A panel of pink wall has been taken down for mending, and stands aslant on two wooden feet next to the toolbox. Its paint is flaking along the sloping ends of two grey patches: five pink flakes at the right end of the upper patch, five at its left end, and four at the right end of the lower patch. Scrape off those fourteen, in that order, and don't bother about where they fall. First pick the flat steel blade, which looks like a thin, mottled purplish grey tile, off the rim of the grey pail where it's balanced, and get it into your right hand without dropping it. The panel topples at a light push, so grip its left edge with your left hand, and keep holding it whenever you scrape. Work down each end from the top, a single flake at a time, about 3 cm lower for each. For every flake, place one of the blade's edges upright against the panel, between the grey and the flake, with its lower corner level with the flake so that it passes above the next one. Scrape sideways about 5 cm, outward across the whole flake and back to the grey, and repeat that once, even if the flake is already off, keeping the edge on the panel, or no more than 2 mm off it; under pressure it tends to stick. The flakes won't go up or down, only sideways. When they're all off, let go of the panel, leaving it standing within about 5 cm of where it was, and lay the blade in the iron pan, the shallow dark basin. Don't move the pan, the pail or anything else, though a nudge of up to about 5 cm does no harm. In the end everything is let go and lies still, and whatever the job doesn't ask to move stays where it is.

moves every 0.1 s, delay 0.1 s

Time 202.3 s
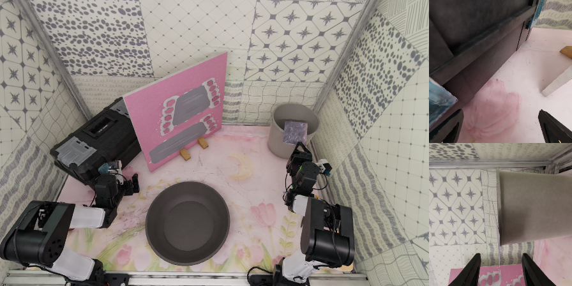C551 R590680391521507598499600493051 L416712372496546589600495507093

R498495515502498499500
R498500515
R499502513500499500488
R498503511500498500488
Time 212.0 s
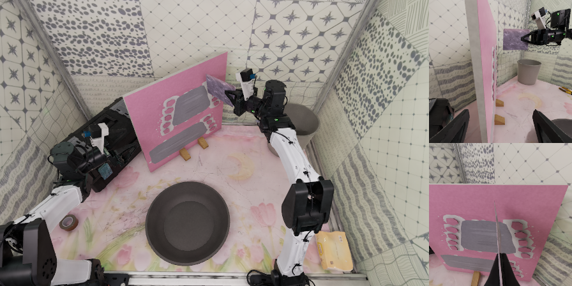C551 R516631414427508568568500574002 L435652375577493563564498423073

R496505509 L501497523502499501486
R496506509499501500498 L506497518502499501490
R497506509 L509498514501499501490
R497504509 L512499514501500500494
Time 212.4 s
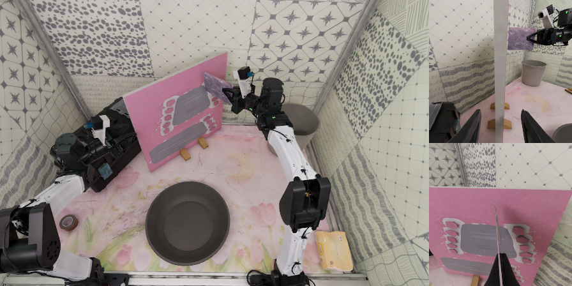C551 R514631416426507567567499574002 L434651382576493564564498423048

R499504507 L510501511
R499503507 L509503509500499500493
R499503508500502500498 L509502507500499501493
R498503509 L510500507
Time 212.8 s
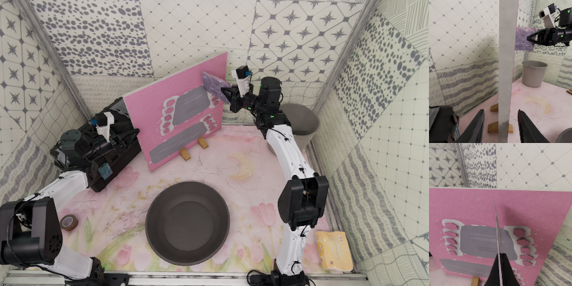C551 R513631417425506566566499575002 L436651385577493564564498423040

R498504509 L509500508
R498504510 L507503506500499501491
R498504510 L505505504499499501491
R499504509 L505505502499499501465
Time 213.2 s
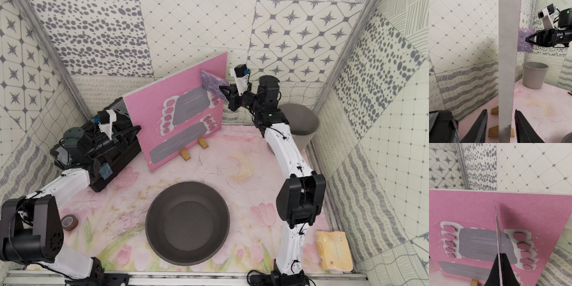C551 R511630418425506566566498575002 L438650387577492564564499423033

R500506507 L504505501500499501469
R502507506 L504505502499499501488
R502507505 L503505502499499501489
R502506505 L503504502500499501489
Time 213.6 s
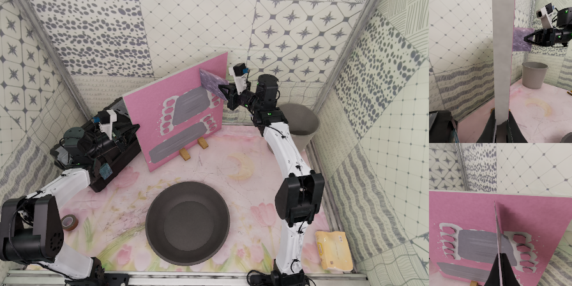C551 R510630419425505566566498575002 L438650387577492563563499423012

R502506505 L503505502499499501489
R502506505 L503505502
R502505503 L503504502
R501502502 L503504502
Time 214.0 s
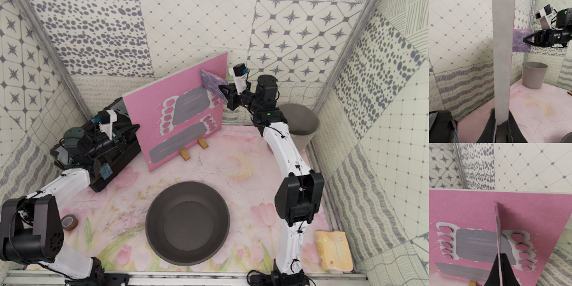C551 R511631420426506567567499574002 L438650387577492563563499423012

L503504502
L503504502
L503504502
L503505502
L503504502
R503499503501503500498 L501502501500499500490
R507499506501507500498 L500500500
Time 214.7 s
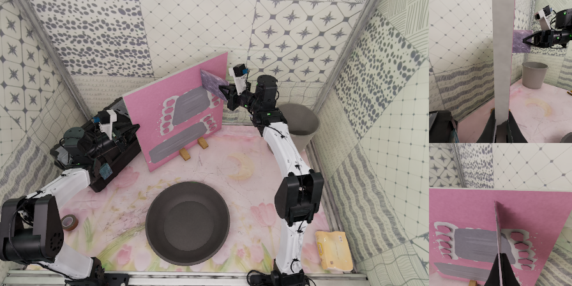C551 R511632420427507568568499573002 L438650387577492563563499423012

R511499510501511500498
R515499513501514500498
R522499518501519500498
R529499522501524500498
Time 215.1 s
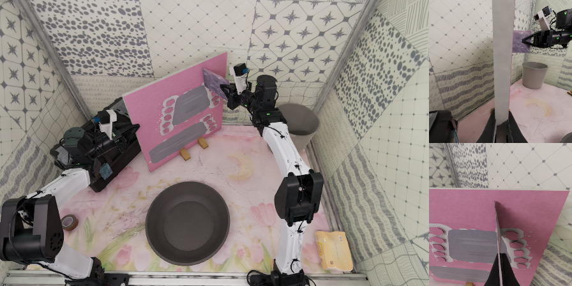C551 R513632422431507572573499569002 L438650387577492563564499423012

R525499518501520500498
R519499512501514500498
R503499499501501500498
R490498490501491501498
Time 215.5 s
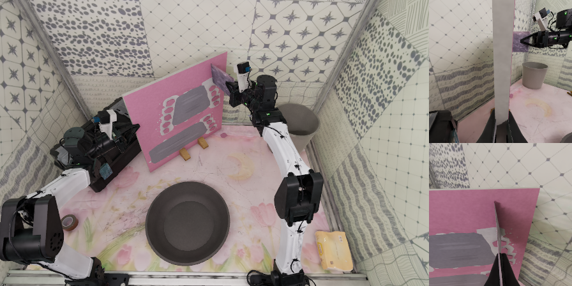C551 R518632426443508582582498557002 L438650387577492563564499423012

R482498482501484501498
R476499476501479501498
R479499479502482500498
R484499483502486500498
